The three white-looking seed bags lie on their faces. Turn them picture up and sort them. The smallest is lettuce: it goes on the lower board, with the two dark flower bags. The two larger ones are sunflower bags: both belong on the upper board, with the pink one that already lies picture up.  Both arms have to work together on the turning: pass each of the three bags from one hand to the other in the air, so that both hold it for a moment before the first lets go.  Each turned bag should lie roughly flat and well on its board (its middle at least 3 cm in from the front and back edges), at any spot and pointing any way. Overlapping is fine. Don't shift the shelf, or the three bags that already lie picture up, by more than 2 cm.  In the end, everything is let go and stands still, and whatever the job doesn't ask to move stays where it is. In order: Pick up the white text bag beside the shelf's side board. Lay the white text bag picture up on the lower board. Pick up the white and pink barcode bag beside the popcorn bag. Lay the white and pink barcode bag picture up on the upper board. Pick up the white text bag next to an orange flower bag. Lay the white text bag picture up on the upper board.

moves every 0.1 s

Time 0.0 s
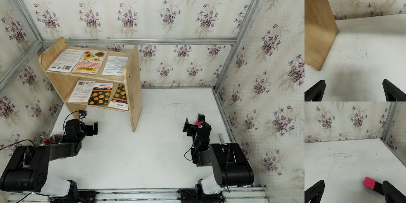C550 R564694378510521597599503489090 L408702380500547588600507496090

L504489493501498496500
L509478486502496492500
L516460479504494485500
L520450476505492481500
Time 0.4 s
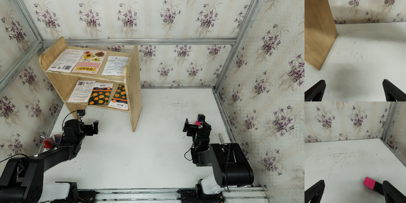C550 R564694378510521597599503489090 L412693377502542591600500498090

L521450476503490478500
L520453478501488476500
L519451483500487475500
L518448486500486474500
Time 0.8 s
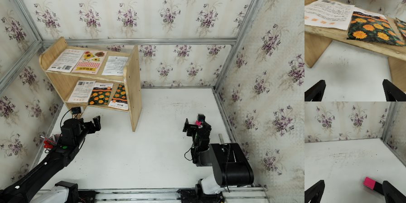C550 R564694378510521597599503489090 L421675371505536593597477504090

L517448488500486474500
L517448490501486474500
L516449491501486474500
L515448492502486474500
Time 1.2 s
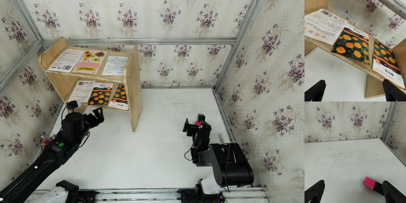C550 R564694378510521597599503489090 L430658368506533594588453511090

L515446493502486474495
L515447495502486474495
L516450496502487475500
L515453495502487475500
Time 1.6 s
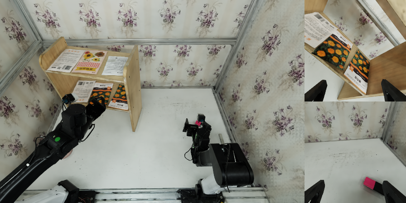C550 R564694378510521597599503489090 L438640367505528596572432516086

L515454494502487475500
L515453493502487474500
L515453493503488474500
L515454492503488474500
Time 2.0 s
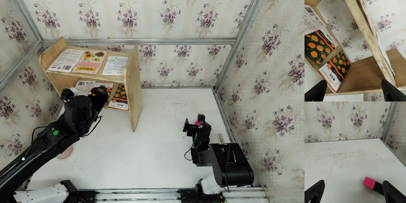C550 R564694378510521597599503489090 L446624366504523597551416518086

L514456491503488475500
L515457491503489475500
L514458490503489475500
L513458489503490475500
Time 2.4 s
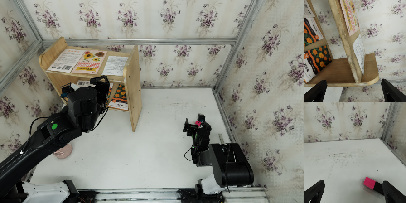C550 R564694378510521597599503489090 L454609363503518598526405517086

L513460488503491475495
L511462488503491476495
L504477491502492484500
L498491495500494492500
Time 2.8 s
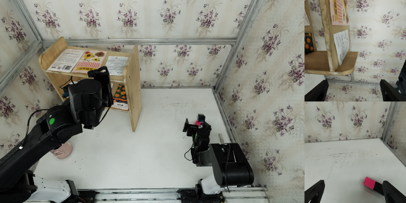C550 R564694378510521597599503489090 L460597360502514599503401514081

L494502498499495498500
L496501499499497500500
L497500499
L498500499
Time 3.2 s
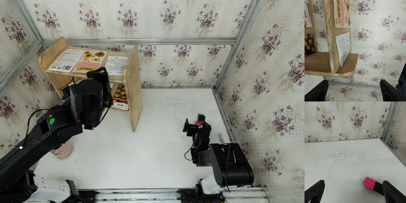C550 R564694378510521597599503489090 L458598360499515599502401515081

L499499499
L499498499
hold
hold
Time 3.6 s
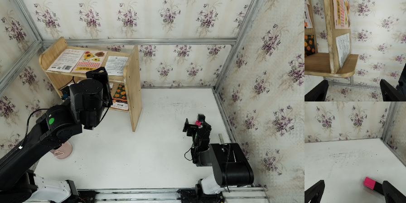C550 R564694378510521597599503489090 L458597360498515599502401515081

hold
hold
L502513502500501500500
L502527505500503500500
L503539512500504500500
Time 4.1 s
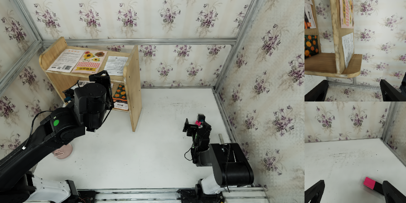C550 R564694378510521597599503489090 L459604360499517599504402517081

L503537516501505498500
L502518515504504495500
L503509522505504495500
L503504530505504495500
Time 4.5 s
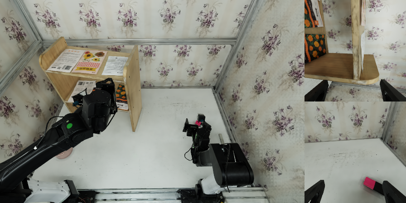C550 R564694378510521597599503489090 L459615366500518598504402518081

L501501527504504496500
L506503533503504498500
L509504538502505499500
L507503535502504500500
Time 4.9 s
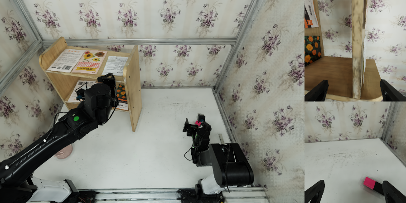C550 R564694378510521597599503489090 L459616374501517599502401517081

L506499537502504499500
L506492537504504498500
L504488530505503497500
L504494528504503498495
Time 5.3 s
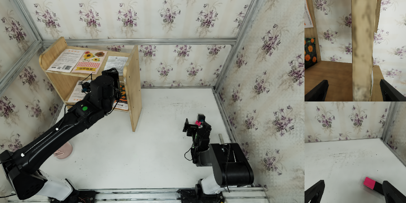C550 R564694378510521597599503489090 L460620387501518598503402518080

L504497525503503499495
L502496520504503499489
L501498513504503499492
L501501506504503499495
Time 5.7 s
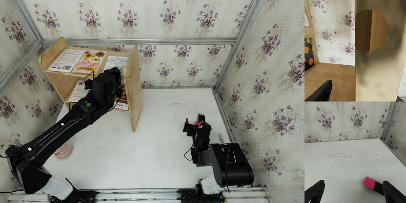C550 R564694378510521597599503489090 L461621392502518598502402517069

L501507504503502499500
L499513503
L498517502
L497517501500501502494
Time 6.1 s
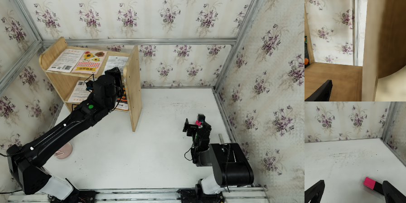C550 R564694378510521597599503489090 L462621393503512599498401512068

L497517500498501503494
L497518500496501504500
L497519500495501505500
L497519500495501505500
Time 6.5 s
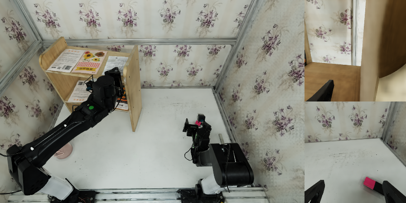C550 R564694378510521597599503489090 L462620393503510599497401510064

L497519500495501505500
L495519491495501505500
L493519483495501505500
L492519475494500505500
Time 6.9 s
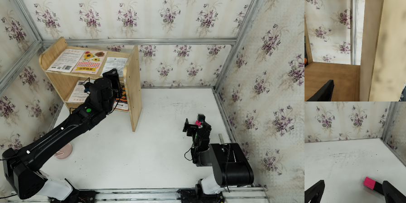C550 R564694378510521597599503489090 L460620391504509599497400509063

L492518471494500505500
L495519474494499505500
L496518477494499505500
L498518486494499504505
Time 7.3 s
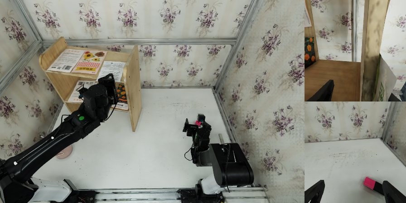C550 R564694378510521597599503489090 L457621382504510599499401510064

L499518493494499504505
L500517497495500503500
L501515498495500503500
L501515498495500503500
L501515499495500503500
L501499500499500502500
L501484501503500502500
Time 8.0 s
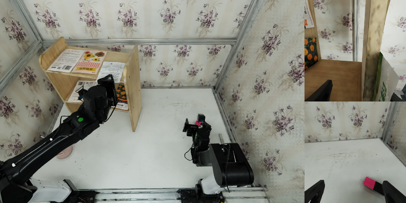C550 R564694378510521597599503489090 L457621381504511599499401511068

L501476502507500502500
L501470504512500502500
L502470504512500500506
L502471504512500498506
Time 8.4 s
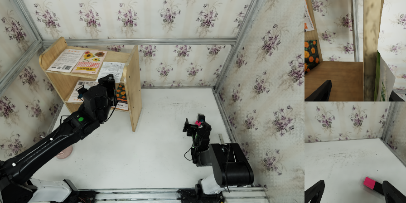C550 R564694378510521597599503489090 L457621381503511599505401511072

L501471503511500496500
L501470502511500495500
L500470501511500494500
L500470501511500494500
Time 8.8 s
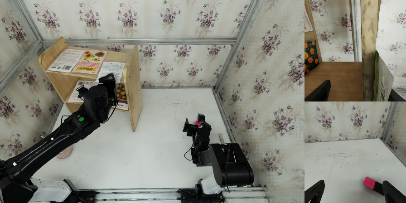C550 R564694378510521597599503489090 L457621381503509600506401509074

L500472497510500494500
L499475494509500494500
L498479491507500495500
L498482489506500495500
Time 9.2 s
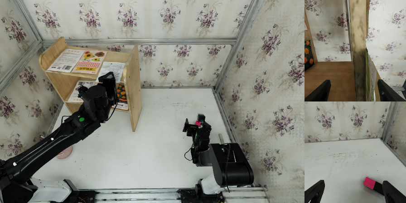C550 R564694378510521597599503489090 L458618381503506600505400506074

L496483487505500495500
L495483486505500495500
L494483487505500495500
L495486490505500496500
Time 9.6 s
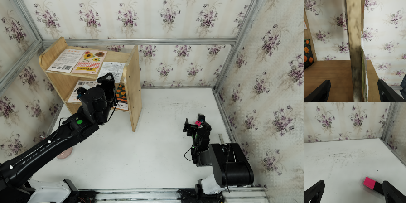C550 R564694378510521597599503489090 L457617378504505600505400504074

L496487493504500496500
L497488495504500496500
L497486495504500496500
L497486495504500496500
L497487495504500496500
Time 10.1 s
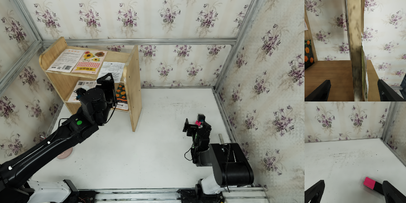C550 R564694378510521597599503489090 L457617378503504600505400504074

L497487495504500496500
L498489497504500497500
L499493499502500498500
hold
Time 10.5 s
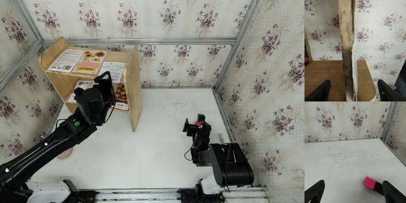C550 R564694378510521597599503489090 L456614376503501600501400501074

hold
hold
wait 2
L501501500500500500460
L501501500500500500460
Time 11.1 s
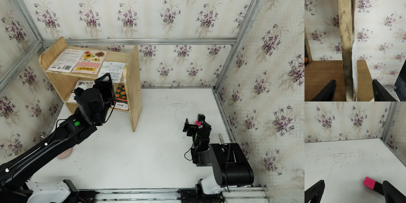C550 R564694378510521597599503489090 L456614376503501600501400501046

L501501501500500500460
L501501501500500500465
L501501500500500500474
L501501501500500500495
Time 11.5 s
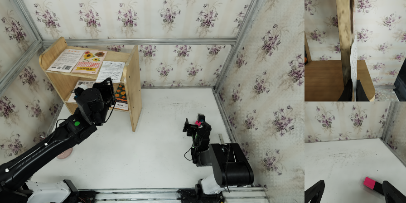C550 R564694378510521597599503489090 L456613376503500600501400500004

L501503501
L501503501
L500503501
L500502501
L500502501
L500502501
L500502500
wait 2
L499491500
L498481500
L498470500502500500497
L497462500504500499497
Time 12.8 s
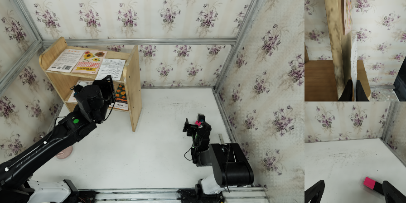C550 R564694378510521597599503489090 L457609377503500600501400500004

R493492500502495503495 L496463492507500500497
R485485500504490506495 L497466485508500501497
R479478498506486508493 L494469474508502503497
R476474497507484510495 L490462463509505503497
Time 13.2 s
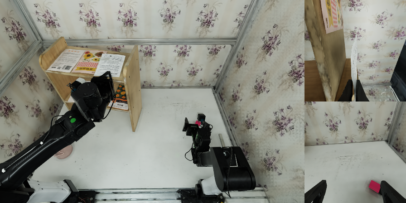C550 R560689378502517599600508497083 L457602374505495600503400495004

R481482497504487508500 L486465468508504501497
R481485496503486509500 L484471475510507504497
R479485494502485509500 L487481485511511509497
R476481492503483511493 L494488489512516513497
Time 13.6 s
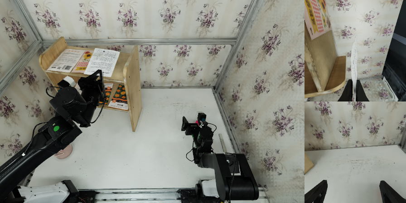C550 R556685377490513599599515509081 L453595366510488599505401487004

R473477491504482512493 L497486489515519513497
R473478489504481512494 L506485483517523511497
R473479488503480513500 L513488478517525511497
R474478486502480513500 L519493472517526511497
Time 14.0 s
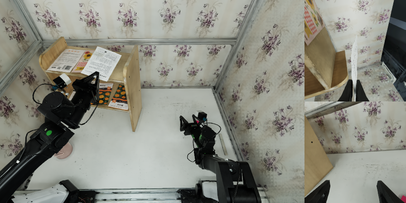C550 R548677374470505595592526528073 L451597364530480593514404475004

R473477485502480513500 L523496468517525510497
R473476484502480513495 L524499465517524509497
R473477484501480512495 L523500465516523508497
R474476483501480512495 L520500467516520507497
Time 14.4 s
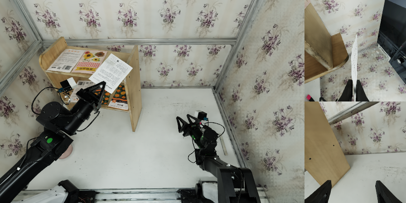C550 R540672370453499588582536545068 L458602357552476582517408463004

R474473482501480512500 L517500469515518506497
R475471482501480512500 L515500472514516504497
R475470481501480512500 L513499474514515504497
R475469480500479512500 L511499477513513503497
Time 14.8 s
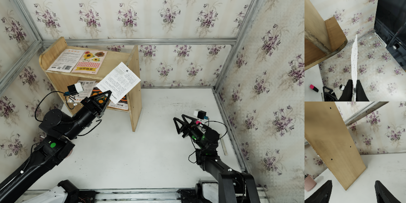C550 R534666365438493578568546558066 L463608351565475572516412455004

R476469479500479512500 L509498479513512503497
R476467478500479511494 L507499480512511502497
R476467476500479511494 L506499482512511502497
R476467475499479510494 L506500483512511502497
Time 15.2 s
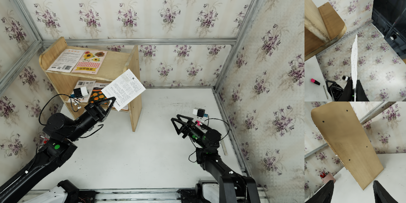C550 R529660360427488568553553566061 L466612349572474564515415450004

R477468475499479510500 L505501484512511502497
R478468475498479509500 L506504484513512502497
R479468475497478509500 L507507486513512502497
R480468475496478508500 L507511488513513503497
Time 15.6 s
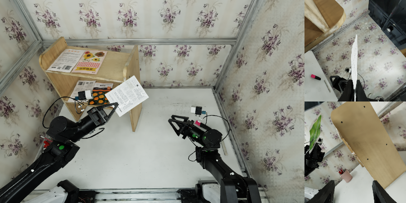C550 R522652354417482553533560573058 L468618346579473555512418444004

R480468475496479508500 L508514489513514503497
R480472476496480507494 L507517489514515504497
R481476479496482506494 L507517489515515504497
R484479484496485505500 L505513489515514503497
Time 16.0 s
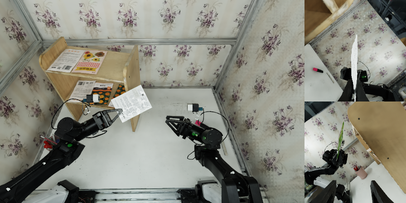C550 R516644347409477535512565575053 L471629347587476542508422438004

R489484489497490503500 L503502488513511501497
R491487493498492502500 L501498488513509500497
R491489495498494502500 L500497489512507500497
R490489496499495502500 L500501493510506501497
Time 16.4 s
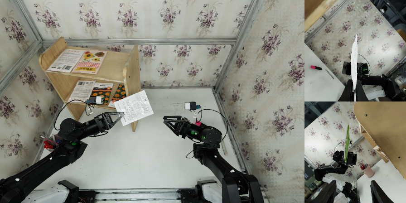C550 R513641344407476528505567574053 L472632345591475532504426433004

R490490497499496502500 L500504495508505501497
R492491499499497501500 L500502495508504501497
R493492501499497501500 L499502495508504500497
R493492502498498501500 L499502496508504500497
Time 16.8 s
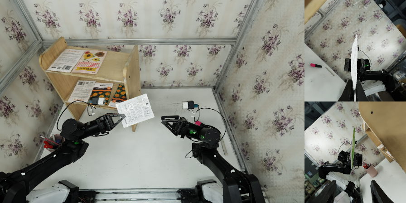C550 R511639343406475524501567574053 L473635345593475528502428430004

R492493501498498501500 L499503497507503501497
R494495501 L498500496506502500497
R497496503 L498496496506501500497
R499496504 L497495497505501499497
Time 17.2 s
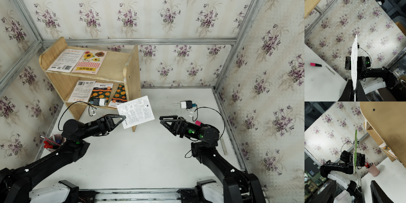C550 R510638342406475522500568574053 L473637344594476525501430429004

R499495504 L497495498504500500497
R499496504 L497495498504500500497
R499496504 L497496498504500500497
R499496503 L498496498503500499497
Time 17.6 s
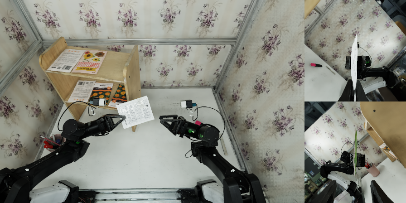C550 R510638343406475522500568574053 L473637344594475525501431428004

R499498503 L499495498
R500499502 L499497498
L500498499
hold
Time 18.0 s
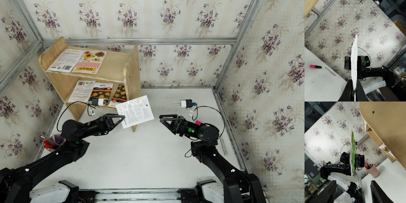C550 R509637343406475523500568573053 L473636344594474524500432426004

hold
hold
R489498501500500500494
R481497502500500500494
R480497503
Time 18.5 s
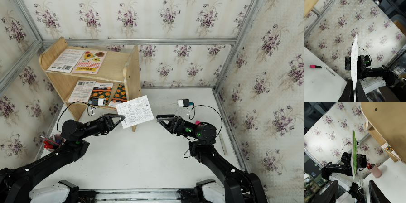C550 R505636343406474521498569572047 L473636344594474524500432426004

R484498506501502500491
R487500507501503500491
R487500507501502499495
R489500505
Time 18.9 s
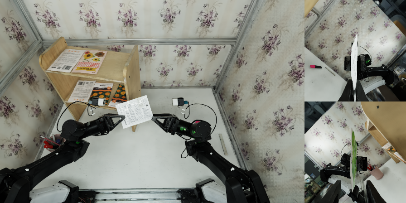C550 R501635344406474522498570572039 L473636344594474524500432426004

R490500505
R492501503
R492501503502502499492
R492500503502502500492
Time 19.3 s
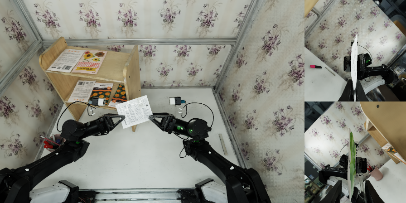C550 R498635345406475523499570572033 L473636344594474524500432426004

R493499502502501500495
R495500502502501499469
R498500501502501499469
R499500500502501499489
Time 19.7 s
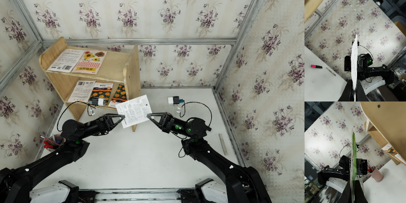C550 R496635345406475523499570572004 L473636345593474525501432427004

L500499498
L500499498
L500499498
L500498498
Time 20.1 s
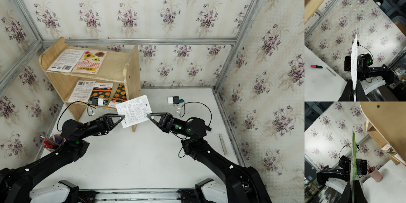C550 R496635345406475524499569572004 L473636345593474525501432427004

L500498498
L500498498
L500498499
L500498499
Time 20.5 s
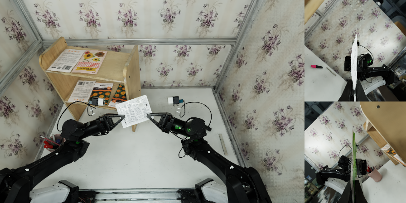C550 R496635345406475524500569572004 L473636345593474525501432427004

L500498499
L500498498
L500498499
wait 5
L500499499501500500540
L500499499500500500540
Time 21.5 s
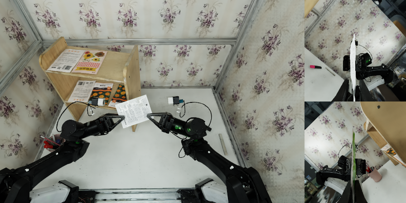C550 R496635345406475524500569573003 L473635343594473523499433426028

L500501501499500501540
L500504505498499501521
L500505506498498501514
L501505505497498501500
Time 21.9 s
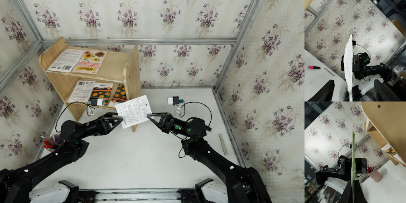C550 R496635345406475524500569573003 L473634343594473522499434425061

L501505505498498501500
L500504505498498501500
L500503505
L493504502
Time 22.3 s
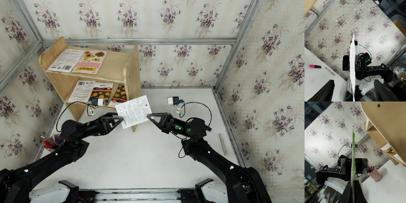C550 R496635345406475524500569573003 L473635343594474524500432426062

L485505498
L472502493498498500500
L463498485497497501500
L472496482
